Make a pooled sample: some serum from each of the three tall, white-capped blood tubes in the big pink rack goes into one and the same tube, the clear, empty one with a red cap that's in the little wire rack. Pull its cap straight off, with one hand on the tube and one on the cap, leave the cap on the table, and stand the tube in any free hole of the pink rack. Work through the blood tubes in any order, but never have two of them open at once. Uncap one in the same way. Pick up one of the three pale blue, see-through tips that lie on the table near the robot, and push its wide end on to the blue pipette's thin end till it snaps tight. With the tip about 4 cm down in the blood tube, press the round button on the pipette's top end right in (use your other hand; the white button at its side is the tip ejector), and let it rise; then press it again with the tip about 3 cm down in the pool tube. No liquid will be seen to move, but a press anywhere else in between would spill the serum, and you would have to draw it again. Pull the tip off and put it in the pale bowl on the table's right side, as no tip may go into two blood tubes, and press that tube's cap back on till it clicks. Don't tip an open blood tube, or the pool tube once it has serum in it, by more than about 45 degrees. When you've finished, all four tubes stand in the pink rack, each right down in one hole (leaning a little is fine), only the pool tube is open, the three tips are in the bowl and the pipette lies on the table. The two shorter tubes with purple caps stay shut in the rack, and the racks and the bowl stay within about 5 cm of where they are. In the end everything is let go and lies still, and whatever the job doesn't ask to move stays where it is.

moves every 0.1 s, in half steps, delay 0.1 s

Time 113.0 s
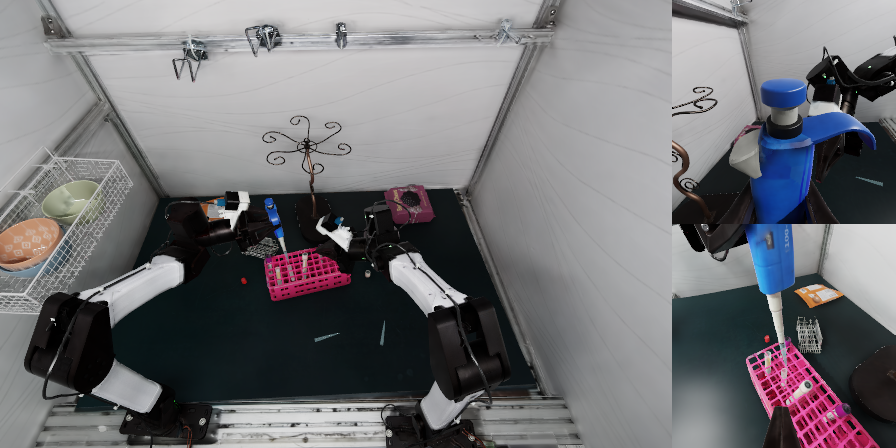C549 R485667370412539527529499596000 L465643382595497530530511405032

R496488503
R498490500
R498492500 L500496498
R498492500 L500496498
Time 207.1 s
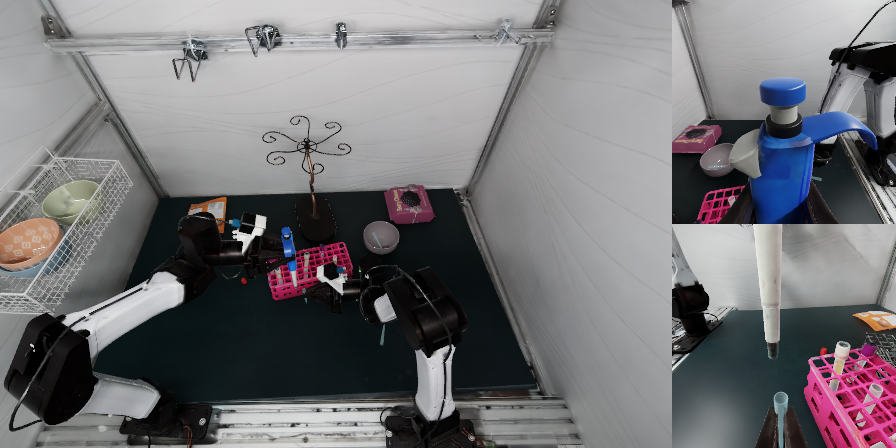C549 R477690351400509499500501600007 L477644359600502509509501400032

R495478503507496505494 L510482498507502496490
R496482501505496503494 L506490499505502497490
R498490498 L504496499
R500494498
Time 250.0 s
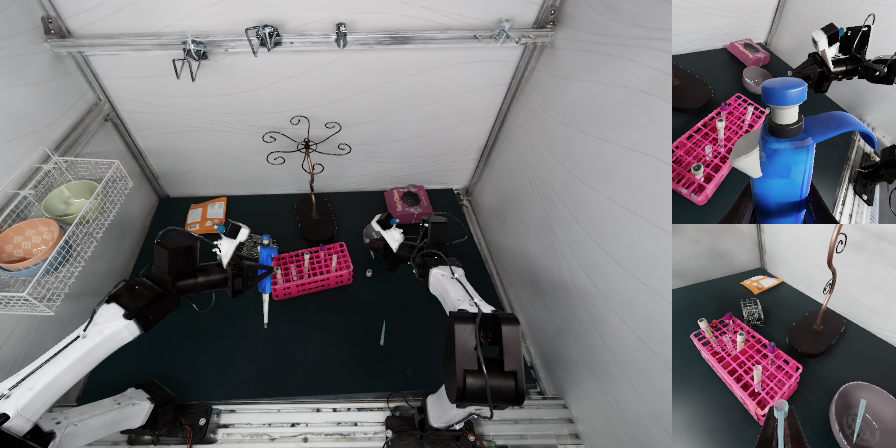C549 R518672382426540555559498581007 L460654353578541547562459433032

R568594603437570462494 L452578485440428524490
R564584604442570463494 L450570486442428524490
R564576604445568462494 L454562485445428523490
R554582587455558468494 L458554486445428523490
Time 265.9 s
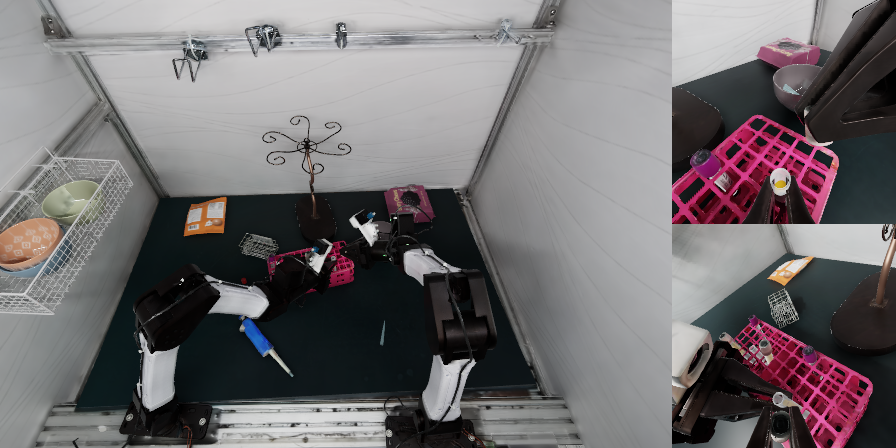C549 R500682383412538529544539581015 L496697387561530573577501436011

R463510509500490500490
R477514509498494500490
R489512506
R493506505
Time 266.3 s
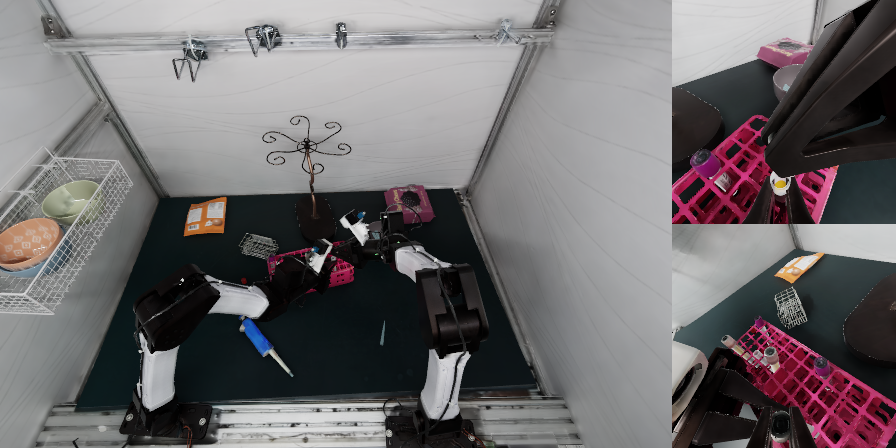C549 R495684383411538524539539583015 L496697387561530573577501436011

R495500505
R495498505
R495498505
R495498505
R495500505
R495500503
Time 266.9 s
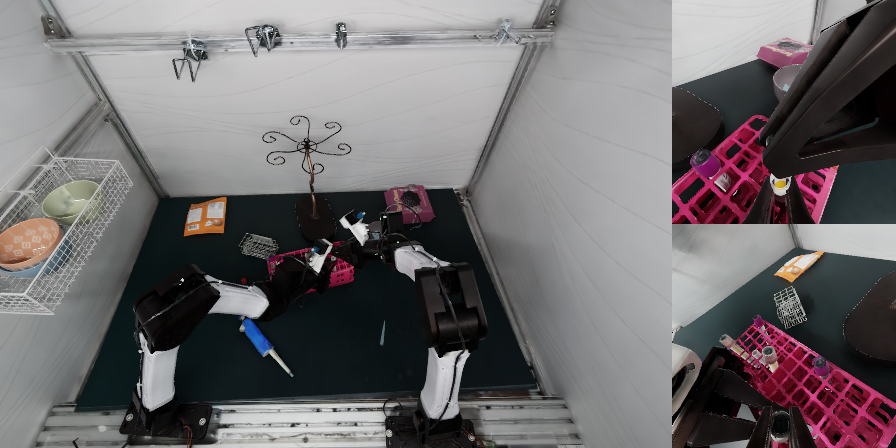C549 R494684384411538524539539583015 L496697387561530573577501436011

hold
hold
hold
hold
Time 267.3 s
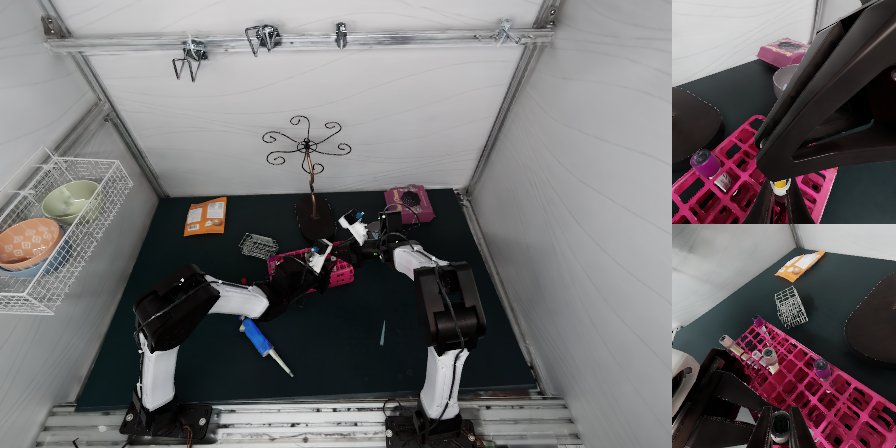C549 R494685384411538523539539583015 L496697387561530573577501436011

R502508502
R503516504498500498490
R503522504496500499490
R503524505496500499490
R503516493
R501512484495500497490
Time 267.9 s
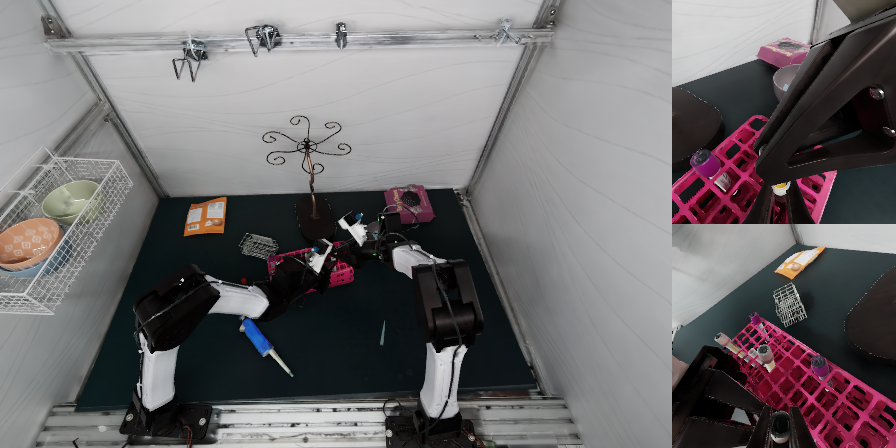C549 R493687384410539522538541583015 L496697387561530573577501436011

R499514476
R498514468493500497490
R493514463495498497490
R488514460493496497490
R482514459493494495490
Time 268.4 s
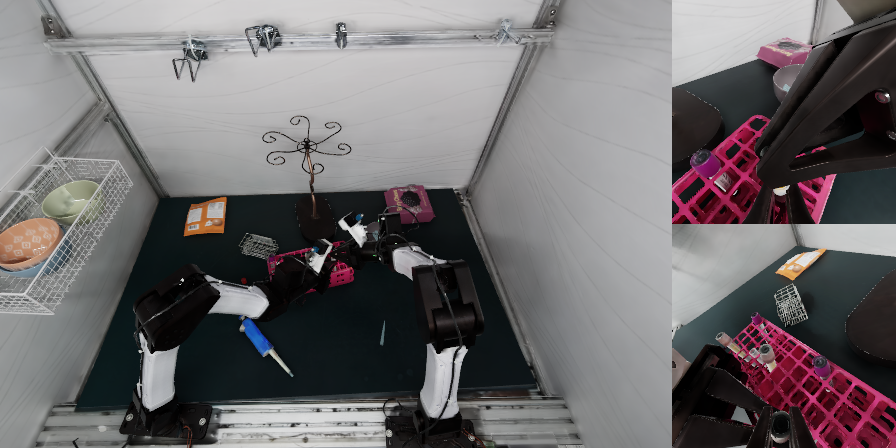C549 R493687384410538523538540584015 L496697387561530573577501436011

R479514457493492495490
R487514454497492495490
R496514448499492494490
R503512442501492494490
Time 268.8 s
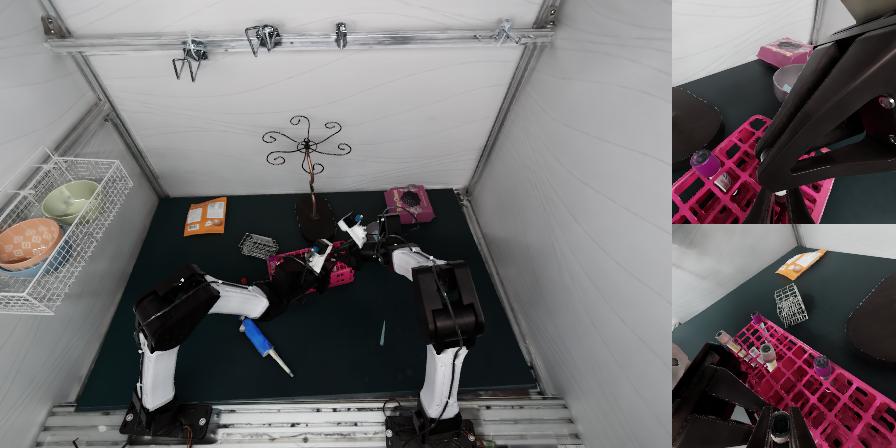C549 R493687383410538523538538584015 L496697387561530573577501436011

R510514439499494494490
R499514443499490494490
R488514451499484496490
R477514456499480496490 L495500505
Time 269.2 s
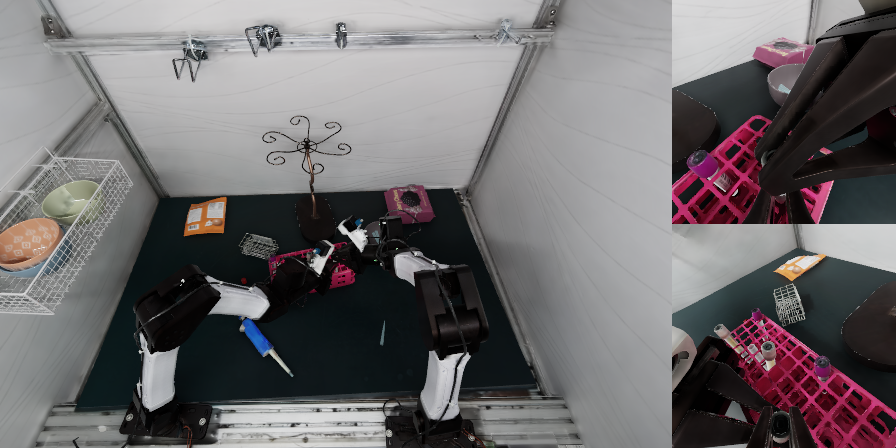C549 R494687382412539526538527588014 L497697386562530572575502434011

R469514459501480496490 L495500505
R478514460499482496490 L495500505
R486514460500484498490 L495500505
R494516458500486498490 L495500505
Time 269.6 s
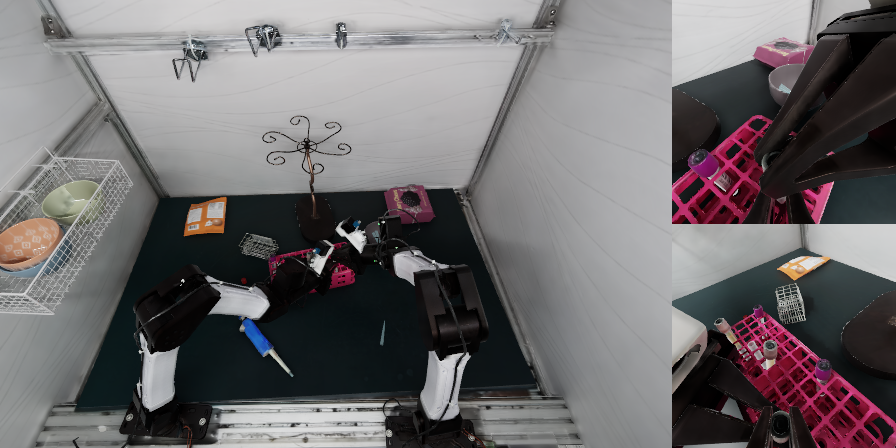C549 R494688381412540526536519592015 L497697386562530572576501435011

R502516459500488498490 L495500505
R500516467500488498490 L495500505
R497516474498488498490 L496500503
R496516480498490500490 L496500503
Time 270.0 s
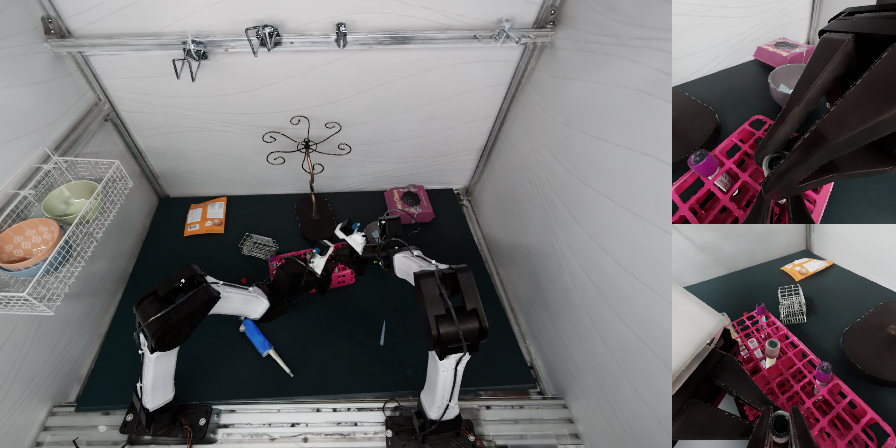C549 R494688381412540525532512594015 L497697386562530572576501435011

R493516487496490501490 L496500503
R496516491498490500490 L496500503
R499514494500492498490
R501516496504492497490
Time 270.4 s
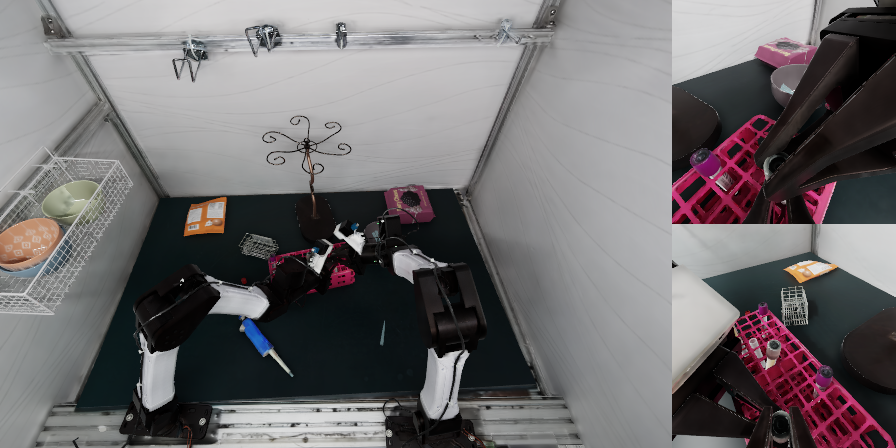C549 R494688381411539523529509595015 L497697386562530573576499435011

R502514500505494497490
R502514502 L500498498500500502514
R504514501 L502496498500502502513
R504514501 L502496498500502502511
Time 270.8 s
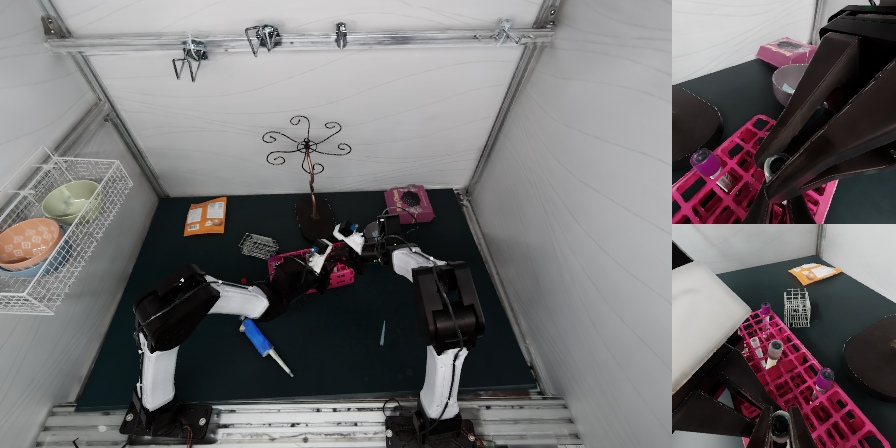C549 R493689381410538522526505596015 L496697387561530573577500436012

R504514499 L504490497
R504514499 L496484489
R504516497499500496490 L487476478
R504516497 L477468468
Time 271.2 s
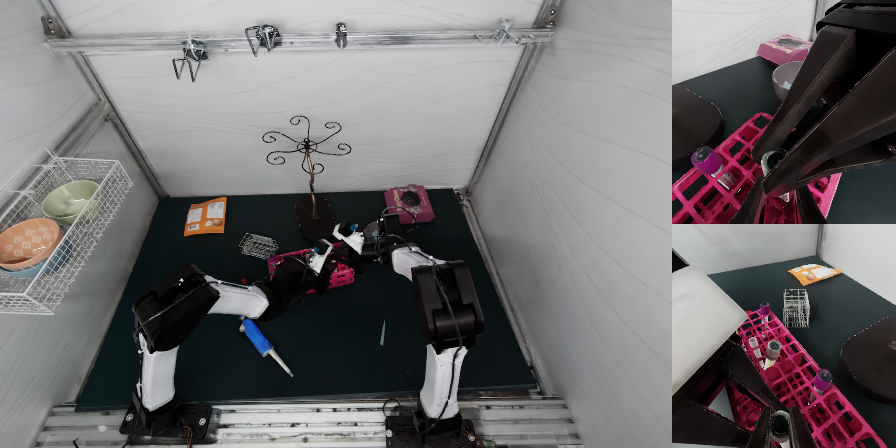C549 R493689382410538522525504597015 L496698386560532573577501436022

R504516497501498496490 L476458460
R504512497 L482452463504504491500
R501508496499500496490 L489448467506504489500
R503508495 L500454478506504489500
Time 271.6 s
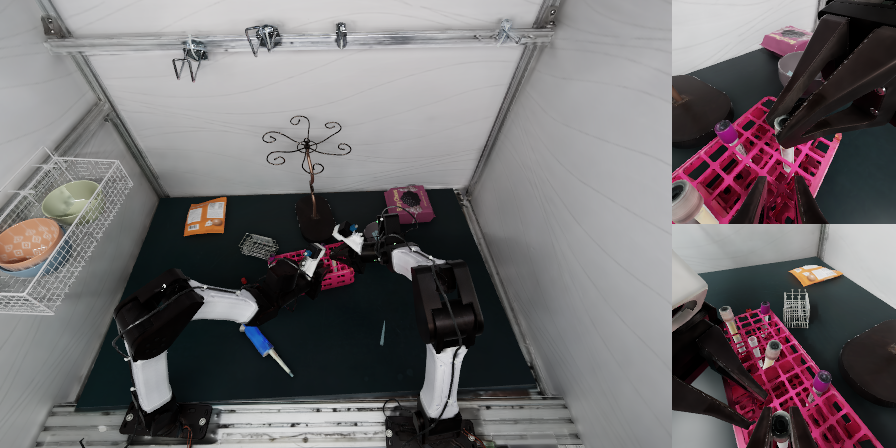C549 R493689382410538522524501597015 L490696382559535573577502437022

R503508495 L507462484506504489500
R503508495 L514466489506504489500
R503508495 L514468489506504489500
R503508495 L514468489506506489500
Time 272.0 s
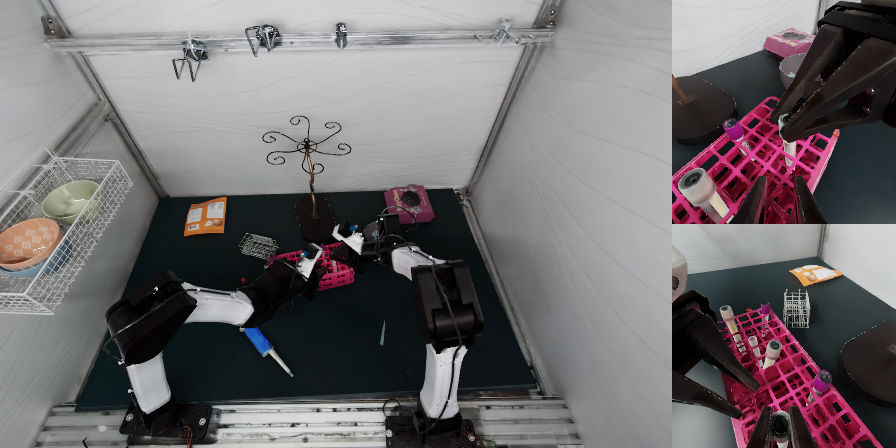C549 R493689382410538521524501597015 L488695381558535573578502437022

R503508495 L516468487506506489500
R504508497 L514468489506506489500
R504506497 L513468493506504491500
R502506498 L513476495504504491500
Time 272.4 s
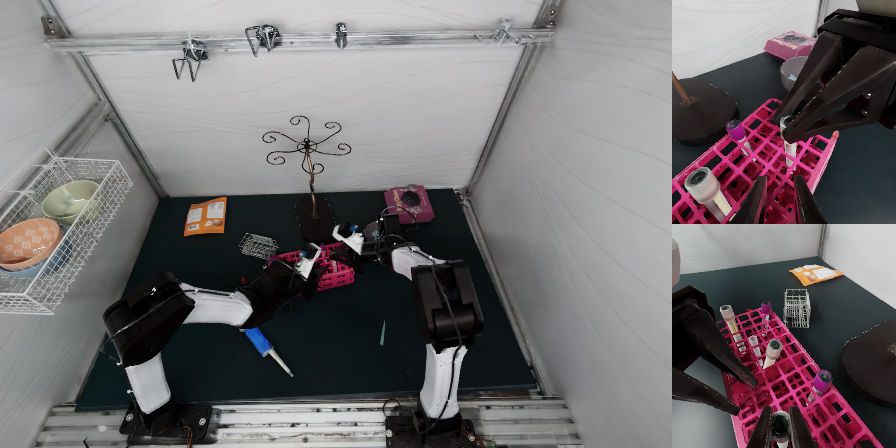C549 R493689382410539521523501597015 L488693381559533574578502437023

R502506498 L511488494501504496500
R502506498 L507498496
R502504498
R502504498
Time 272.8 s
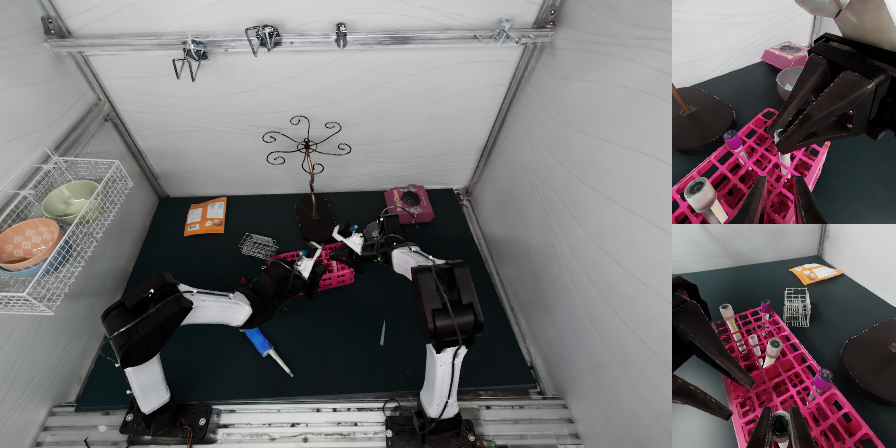C549 R493690382410539521524501597015 L490691380561530573577501436023

R502504498
R502504498
R502504498
R502504498
R502504498
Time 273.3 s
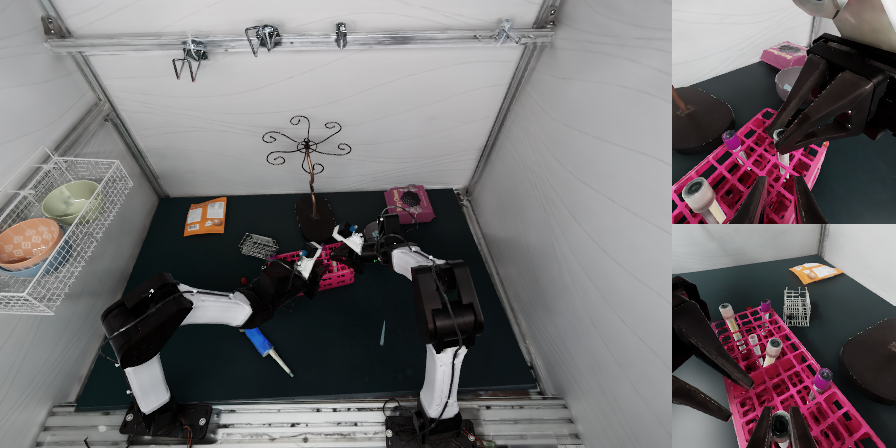C549 R494690382411539521524501597015 L490691380561530573577501436023

R502504498
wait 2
R513562483480506490490
R524622467459514478490
R540676435438518464490
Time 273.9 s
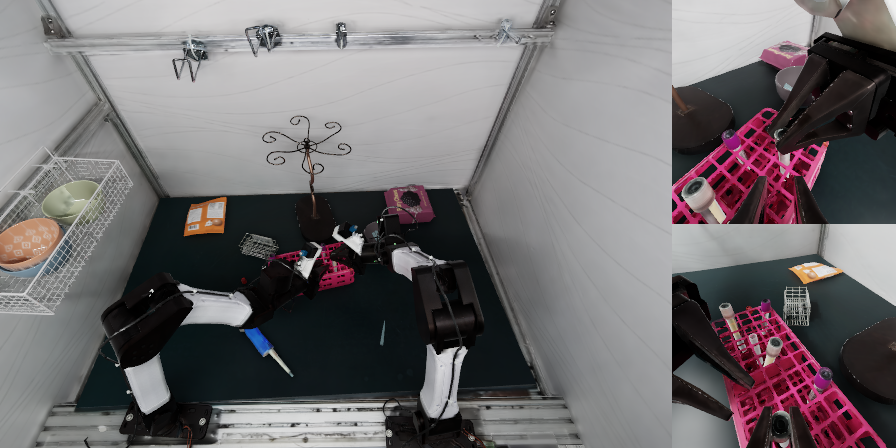C549 R494690381411539522524501597015 L490691380561531573577501436023

R556732405414524448490
R575772365391526434490
R593812324372528422490
R594802326374526421490
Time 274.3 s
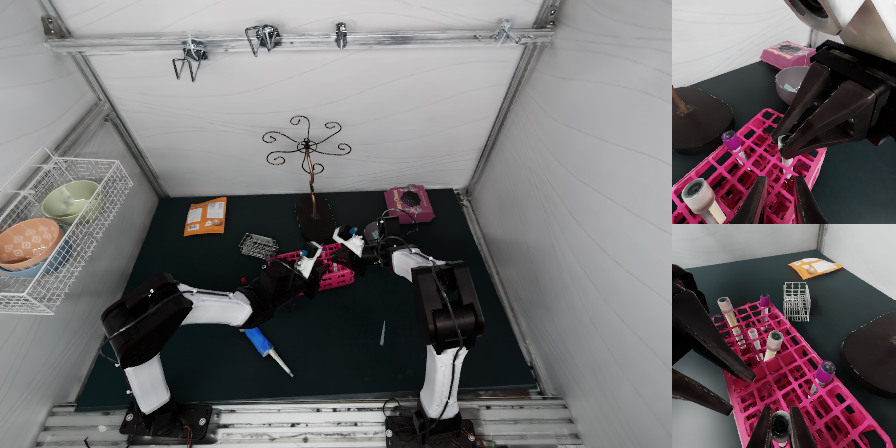C549 R494691381412541522525502597015 L490691380561531573577501436023

R592800327374526423490
R569742376402522440490
R546684423429518459490
R528618456454512476490
R508552488480506492490
R502524498491500498490
R495494505503496505490
R495496505
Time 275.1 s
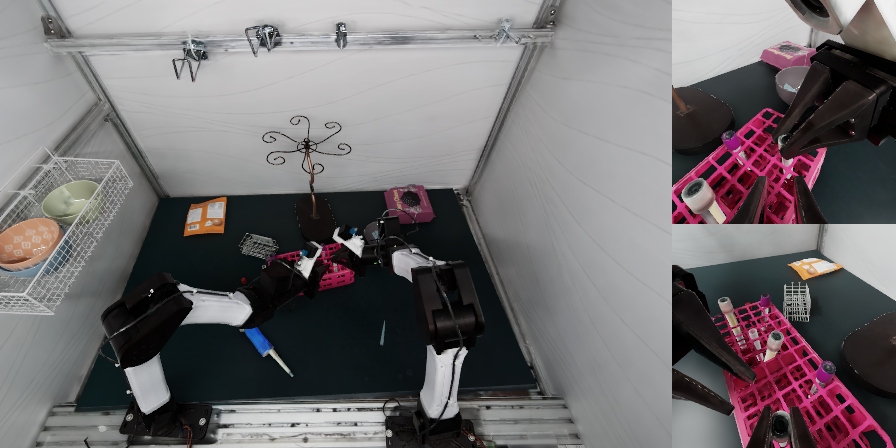C549 R494691381411541522525501597015 L490691380561531573577501436023

R497498505
R497500505
R497500505
R497500505
R497500505
R497500505
R497500505
R497500505
R499500504
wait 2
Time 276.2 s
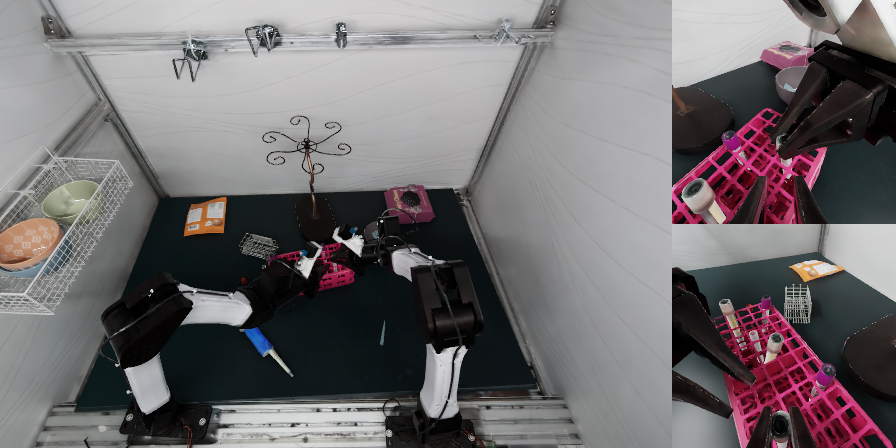C549 R494691381411540522524502597015 L490691380561531573577501436023

hold
hold
R500500502500500500514 L485492478500514500506
R500500502500500500514 L473486458498530500506
R500502500500502498512 L435464429498548500500
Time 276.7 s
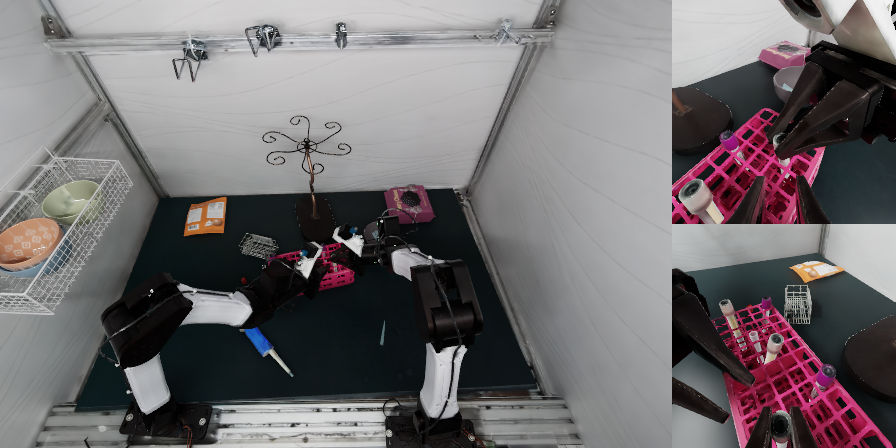C549 R494692381411540521524503597021 L490691379563531571575500434026

R500490500502500500500 L401444414500560500500
R500460500 L384430401502568498500
R500438498 L388434390502574498500
R504410501506500501500 L395448382500576500500
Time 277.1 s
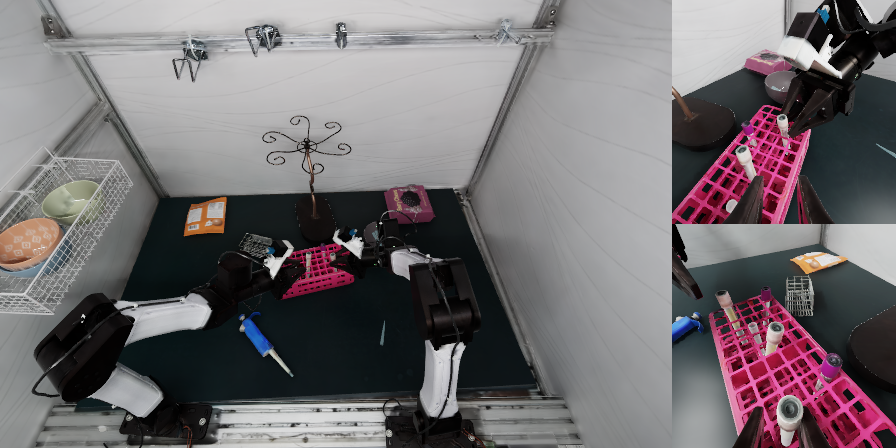C549 R494694381411541520524506597027 L475681373575529559562499422028

R509382504513500502500 L396462378496578501500
R529380511517510503500 L410472386494570501500
R547396511515520503500 L424470397494564499500
R531432502503544504500 L451466416495552495500
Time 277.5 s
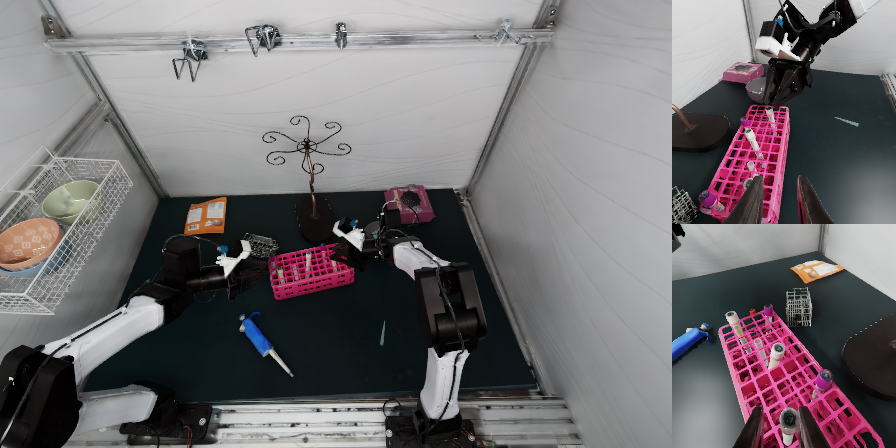C549 R495684381411541521526506596027 L455668362590526536536503407028

R502462489493562505500 L464470432496540493500
R468476482487576509500 L482488442495530493500
R450464494492584512500 L493496455493520495500
R449444508501588516500 L499500465493514495500
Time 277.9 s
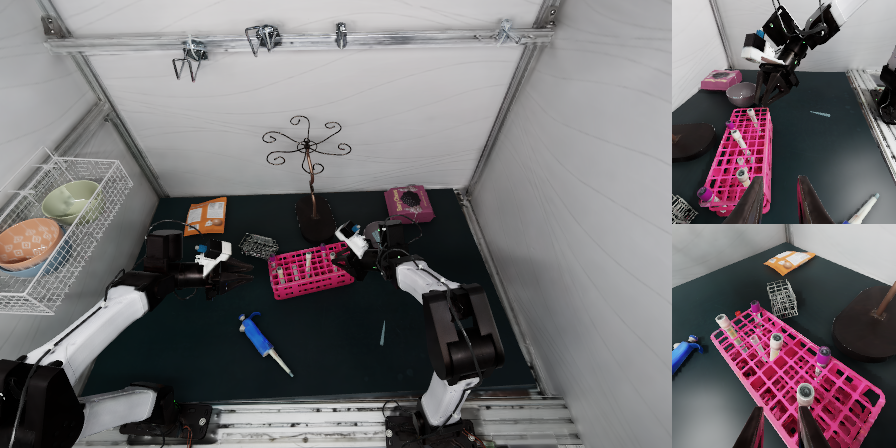C549 R495685377419546536547513587027 L449663357594525523522504403028

R454434515504588518500 L499498476495510495500
R464450524508576519500 L500496482497508495500
R473470530509562516500 L499496486497506495500
R496492533509546513500 L500496490497504496500
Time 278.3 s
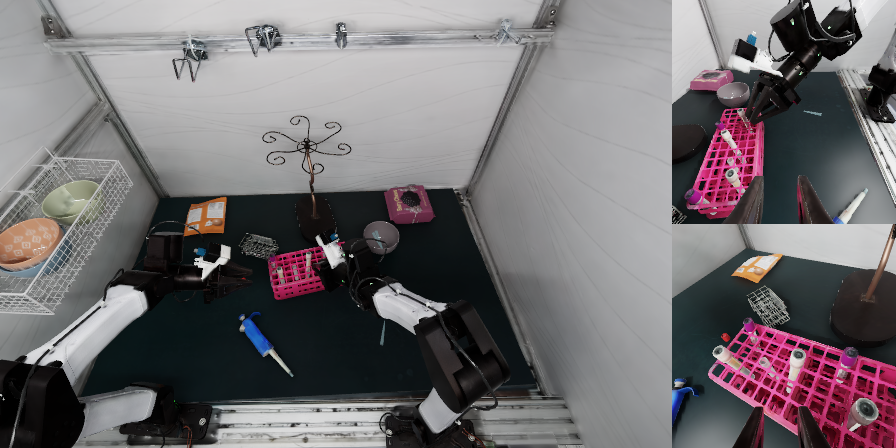C549 R481685373436549559574519564027 L449664353595525518518502402028

R505508536510530510500 L498498492
R510504529510520508500 L499498496
R506488519512512508500
R501466516514506507500
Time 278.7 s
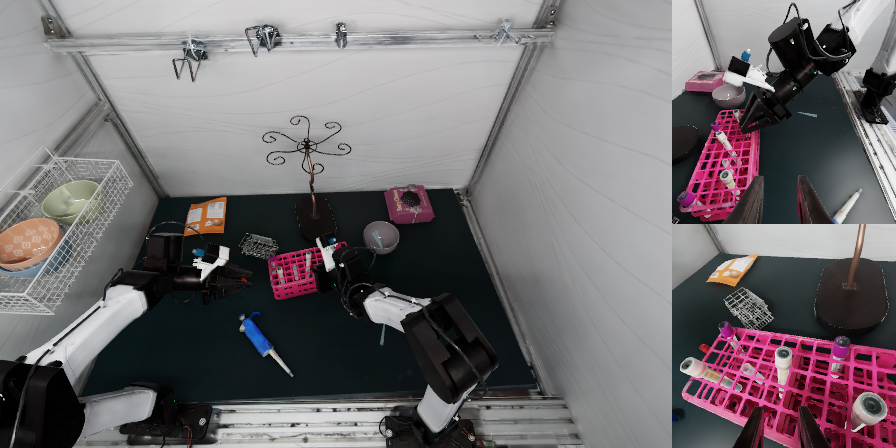C549 R481690377445550567582521553027 L449664352596524516516500401028

R499458515516504509500
R498462513514504507500
R498464511513502505500
R499472506509502504500
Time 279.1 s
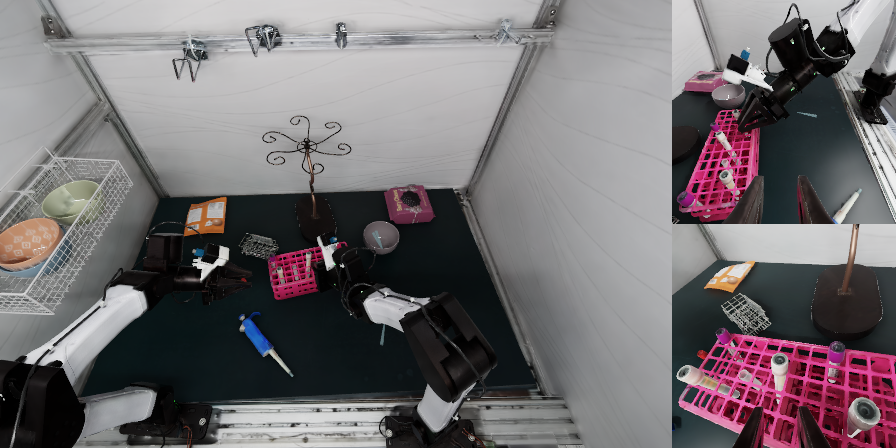C549 R481689378445547569583521552027 L449664352596524516516500401028

R498478502507500503500
R500484500
R500488498
R500492498
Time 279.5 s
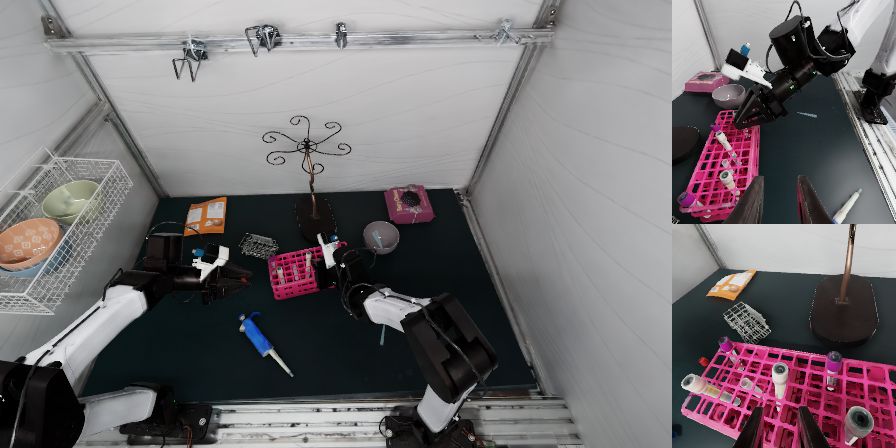C549 R481686379445544571583521552027 L449663352596524516516500401028

hold
R500504498
R500506498
R500506498
R500506498
R500506498
R500506498
R500504498
R500504498
R500504498
R490514510
R480524522502500500500
R470534535
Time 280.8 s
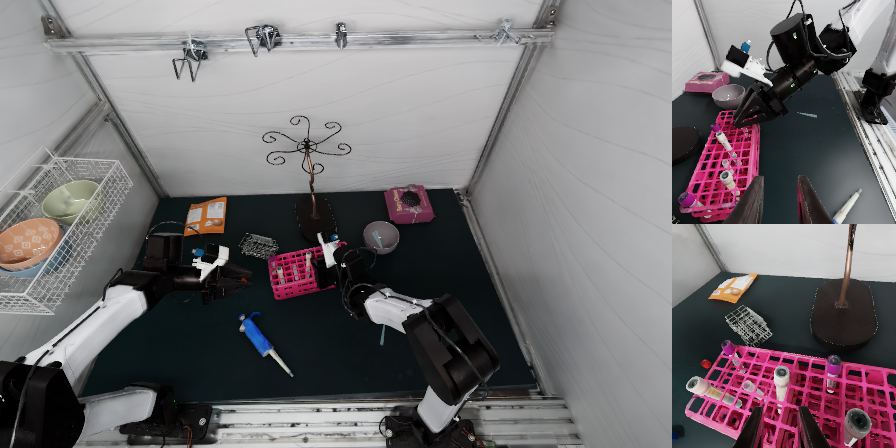C549 R480686379445543571583521552027 L449663352596524516516501401028

R463536548
R464516552505502503500
R467498549509502504500
R477488537509502506500
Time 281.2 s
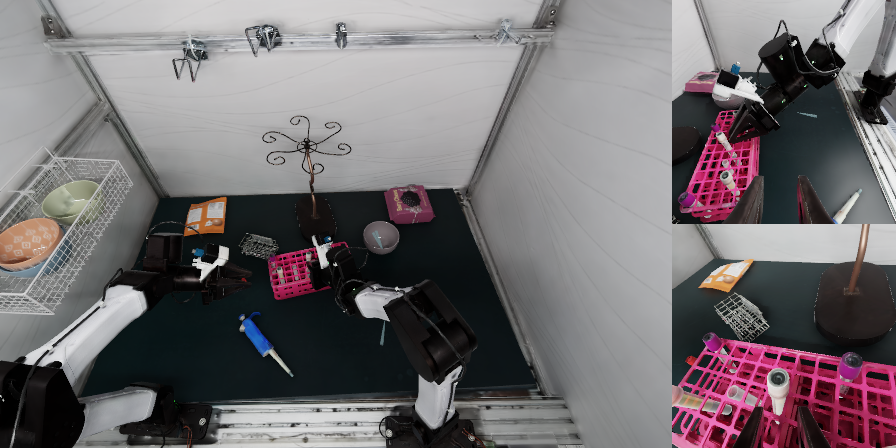C549 R477694382445547569583521552027 L449663352596524516516501401028

R485488526507502505500
R489492518505502503500
R491494518
R491494518
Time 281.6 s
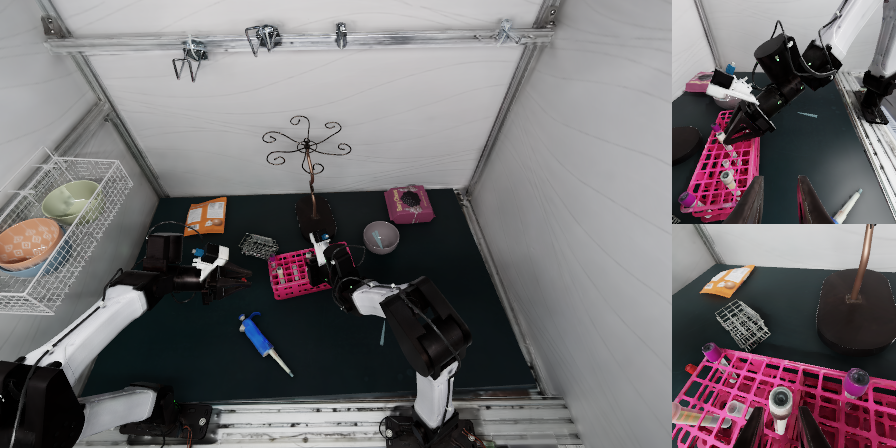C549 R475693385445545570583520552027 L449663352596524516516501401028

R491494516
R493496514
R495496507
R499498504
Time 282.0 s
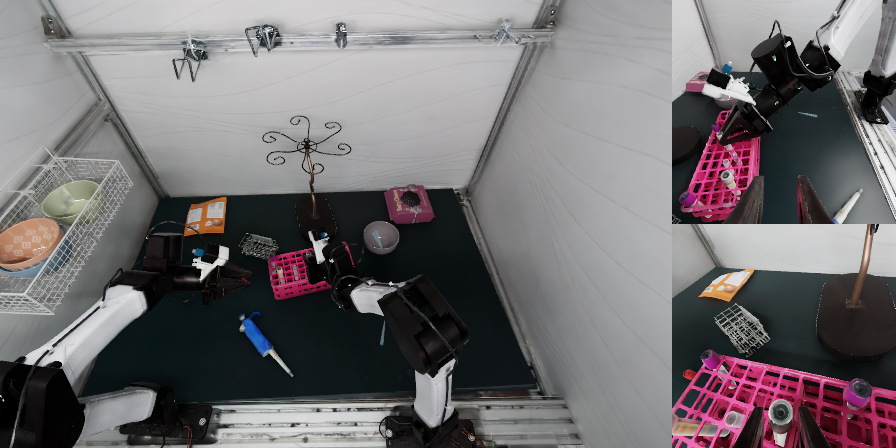C549 R474693387445544571583520552027 L449663352596524516516501401028

hold
hold
hold
hold
R500502500500500500473
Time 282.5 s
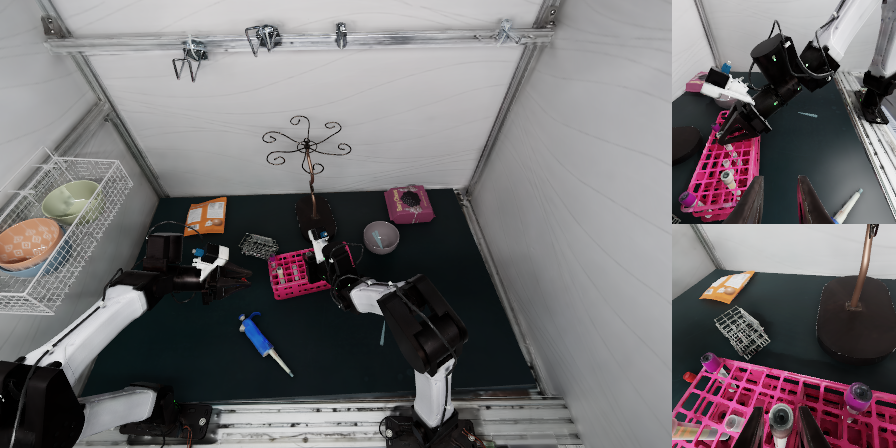C549 R474692387445543571583520552027 L449663352596524516516501401028

R500500500500500500473
R500500500500500500487
R500502500500500500487
R500502500500500500487
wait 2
R502482500505500495490 L504502499500502500500
R504464499513500491490 L506502501502504500500
R503430495520500488490 L513506502502508500500
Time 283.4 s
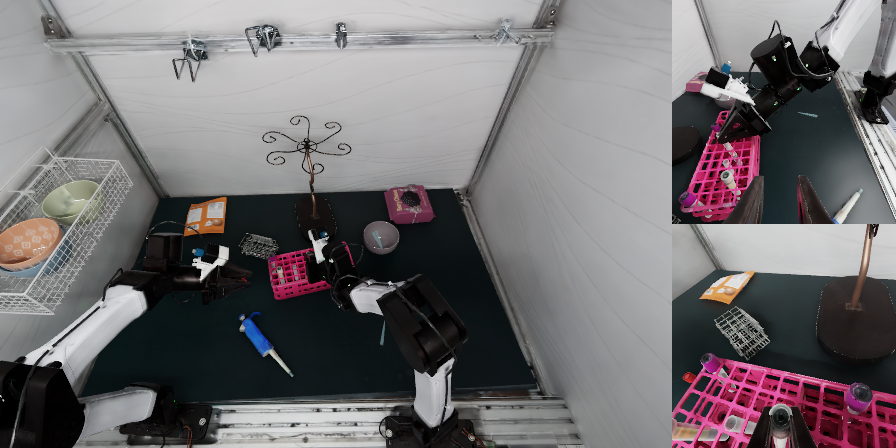C549 R474692387445543572583520552014 L449663352596524516516501401028

R502398491528500486490 L519510504500510500500
R499362486534498487490 L525516505500514500500
R494342481536496489490 L533520504498518500500
R489360465533484489490 L535520503500520498500
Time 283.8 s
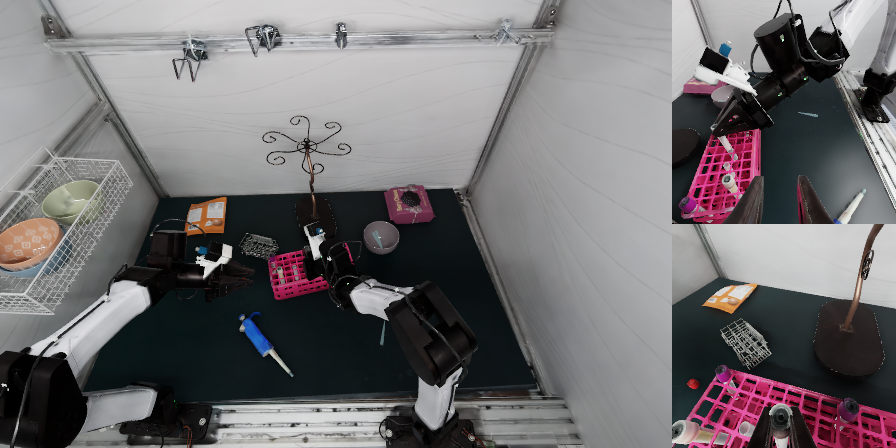C549 R473681386447537576584510554014 L451664354596524513513501401028

R484386452527472491490 L537520503500522498500
R485434427516450491490 L535520499500522498500
R484466409508430490490 L534516497499522496500
R485488393502416491490 L531516492497522496500
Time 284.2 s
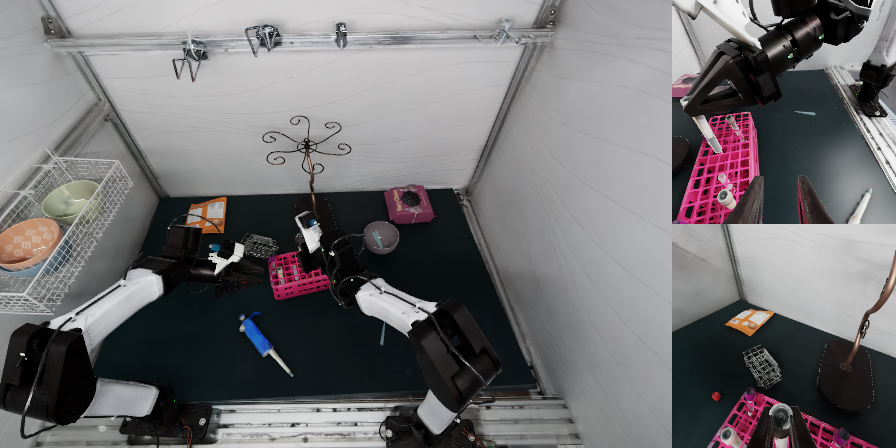C549 R471665381440528575578500562014 L455667356597525507507502400028

R489504384500412492490 L531516490495520497500
R487510376498408492490 L528516488493520497500
R484508371497406495490 L526516487493518497500
R488500378499412496490 L522514487491516496500
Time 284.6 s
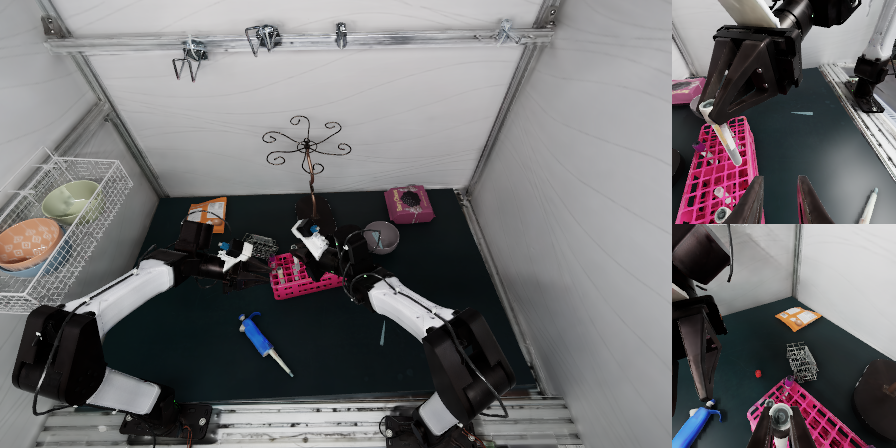C549 R469663367415528544545497589014 L459668358597525500499505400028

R492488387500418500490 L520514486491514496500
R493478412502434502490 L518510488491512496500
R496482429500448502490 L516508491491510496500
R502498451496466501490 L526502489491508496500
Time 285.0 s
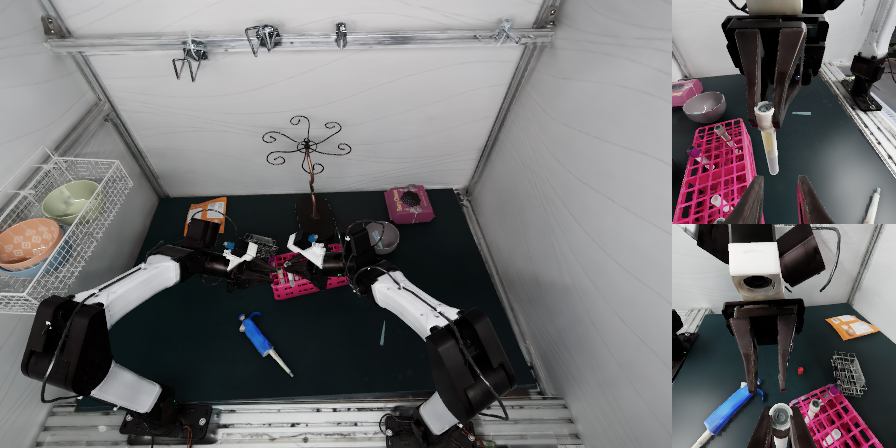C549 R468662355405529516515496599014 L461670358597525497496505400028

R507510464494478499490 L538498484491508498500
R509512476493486497490 L551496480491508498500
R509508482493490497490 L553496481491506498500
R509506486494492499490 L548498484492502500500
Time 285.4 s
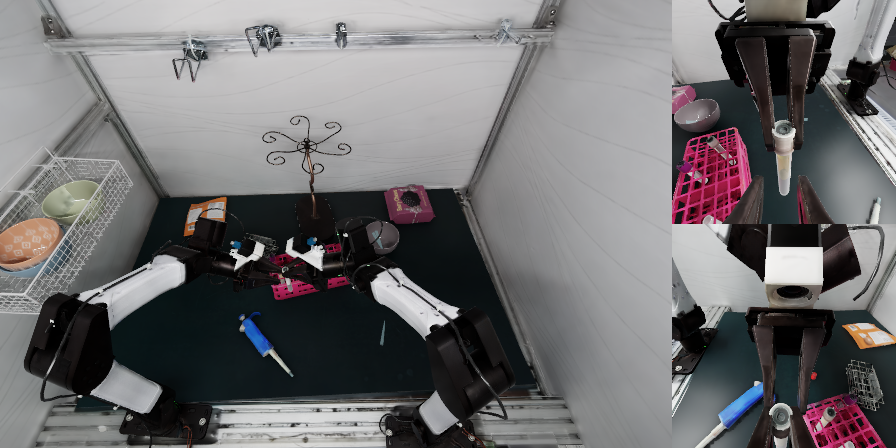C549 R467661350404528504503495600014 L467668357597524493492504400028

R510502488494494499490 L540502486492502500500
R508502490496496499490 L524508487492500502500
R505500493 L512512489492500502500
R500500492 L506514491492500502500
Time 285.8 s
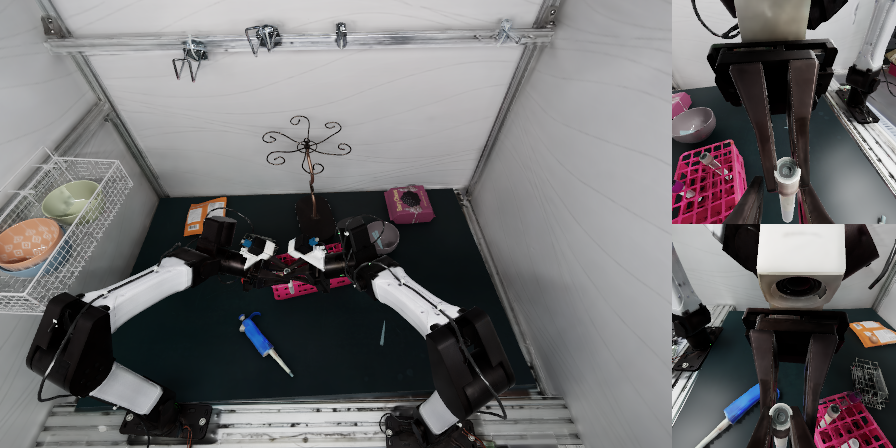C549 R469661349404529502501497600014 L472666356597523492491504400028

R501500494 L506512489494502501500
R501500496 L506512489
L505512487
L504512489
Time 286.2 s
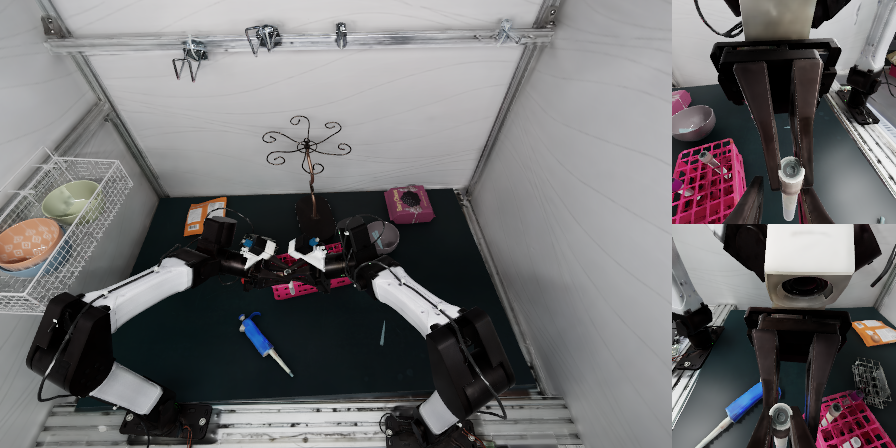C549 R469662349404529501500498600014 L472667356597523492492502400028

L502508491
R500494500 L499506496
R500496500 L500504498
R500496500 L500504498
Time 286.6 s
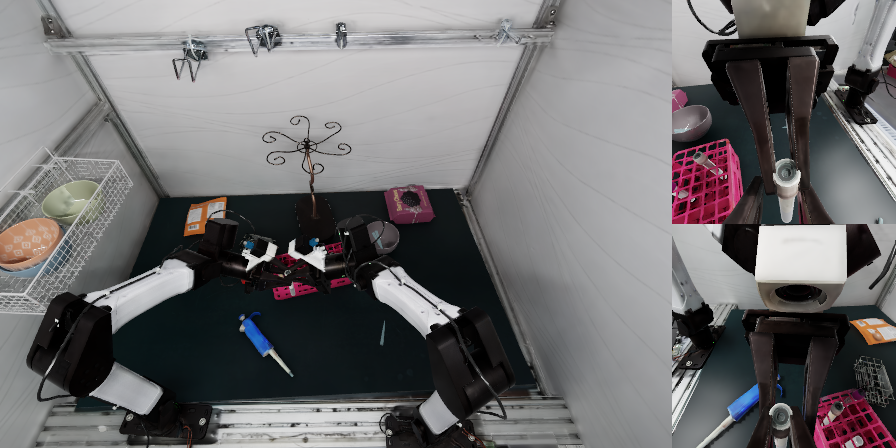C549 R469662348405530501500498600014 L473668355597523491491502400028

R500496500
R500496500
R500496500
hold
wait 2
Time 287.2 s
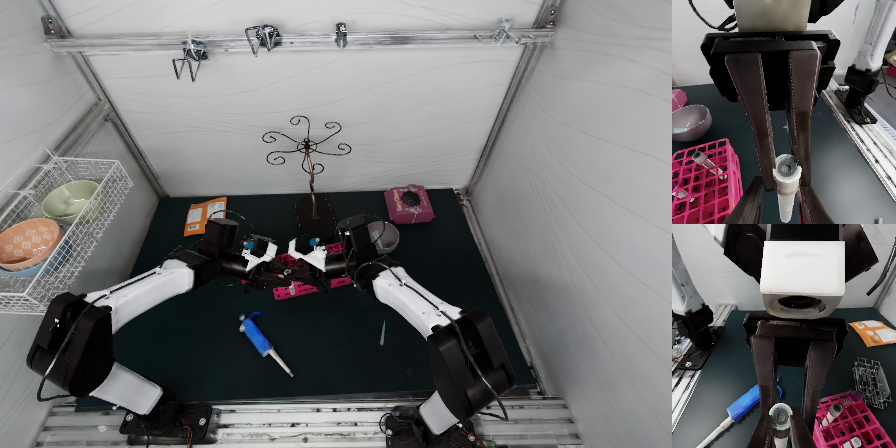C549 R469661348404529501500497600014 L473668355597523491491502400028

hold
R500504500
hold
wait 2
L500500498500500500472
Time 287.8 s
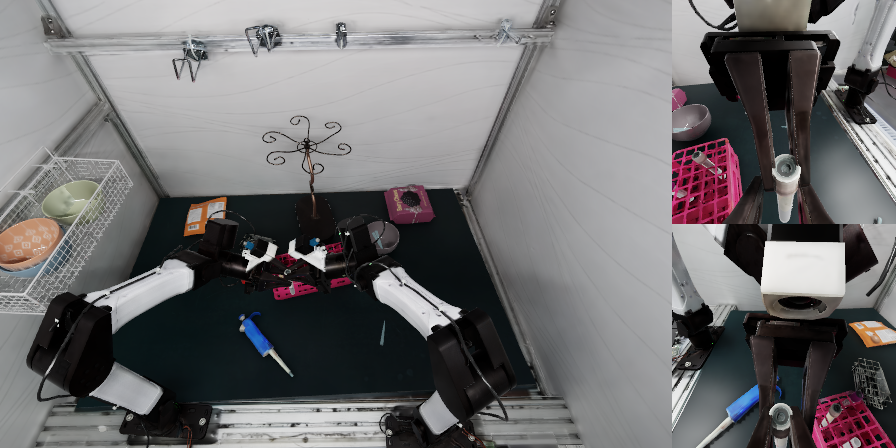C549 R469661348404529501500497600014 L473668355597524491491501400028

L500500498500500500472
L500500500500500500489
L500500502502500500490
L500500502502500500490
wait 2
R497460495511498504490 L498508502498498502490
R494420491524496507490 L496516503495496505490
R490372482541496512490 L497526505494494509490
